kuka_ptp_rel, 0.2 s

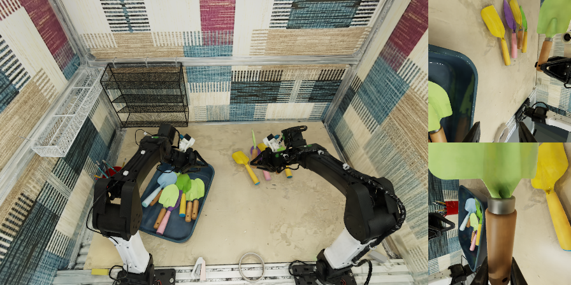R joints 13 96 70 -31 -42 32, 371 -105 149, 24 74 -63, 0 -65 -76, 22. L joints -11 102 82 -53 50 -14, 354 109 166, 5 -78 -62, -9 -62 78, 43. Camera -116 64 876, 64 -1 -77, -3 -100 -1

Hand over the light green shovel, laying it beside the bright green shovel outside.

R: PTP_REL {A1 -1.33, A2 1.39, A3 3.03, A4 -5.13, A5 3.67, A6 -3.17}
R: GRIP(0.0)
L: PTP_REL {A1 -0.10, A2 -0.90, A3 -0.01, A4 -1.98, A5 -3.31, A6 0.11}
L: GRIP(44.2)
